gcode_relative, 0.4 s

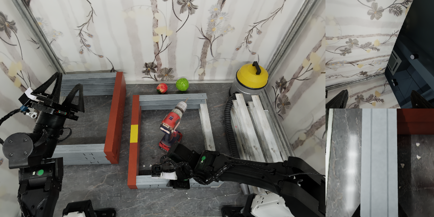R 130 -5 78, -2 49 -87, 100 2 -1, 34. L 277 265 490, 85 -33 40, -36 18 91, 84. Camera -81 20 876, 57 -1 -82, -2 -100 -1

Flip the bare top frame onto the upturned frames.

T1 G91 G1 X8.8 Y7.9 Z61.2 A4.0 B-4.8 C0.3 S0.0
T2 G91 G1 X0.0 Y0.0 Z0.0 A0.0 B0.0 C0.0 S84.2
